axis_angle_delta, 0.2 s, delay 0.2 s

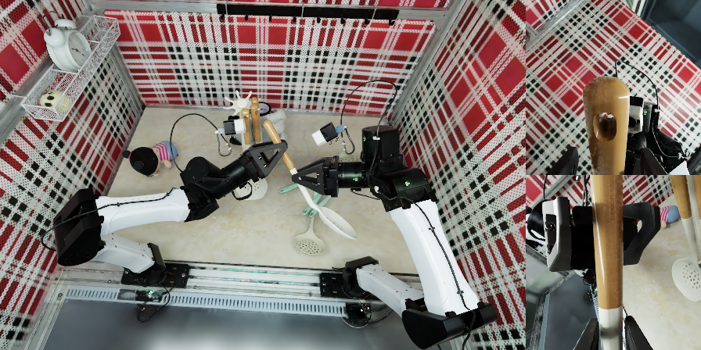R 156 -101 364, 12 95 -30, 79 -27 -55, 19. L 204 -56 411, 37 -82 44, -75 2 66, 51. Camera -196 -35 885, 56 3 -83, 6 -100 1

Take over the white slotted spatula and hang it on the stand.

right rotation: 0.58 0.21 0.78 0.1; gripper: 0.0
left position: -0.1 0.5 -0.2; rotation: 0.24 -0.91 -0.35 0.4; gripper: 5.1
